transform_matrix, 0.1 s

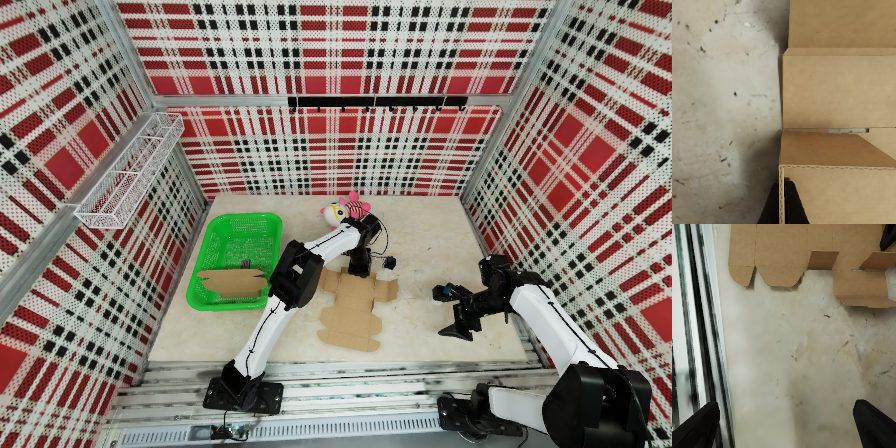R 209 -212 128, 4 57 -82, 100 -9 -1, 86. L 387 -7 17, -5 -24 -97, -99 11 2, 1. Camera -119 70 855, 66 3 -75, 7 -100 2
right matrix: 0.078 0.996 0.042 0.209 0.817 -0.088 0.570 -0.212 0.571 -0.010 -0.821 0.128; gripper: 0.086
left matrix: -0.107 -0.993 -0.047 0.387 -0.965 0.115 -0.237 -0.007 0.241 0.020 -0.970 0.017; gripper: 0.001

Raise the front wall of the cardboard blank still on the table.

right matrix: 0.077 0.996 0.044 0.209 0.817 -0.088 0.570 -0.212 0.572 -0.008 -0.820 0.128; gripper: 0.087
left matrix: -0.118 -0.992 0.034 0.398 -0.963 0.106 -0.249 -0.015 0.243 -0.062 -0.968 0.028; gripper: 0.000
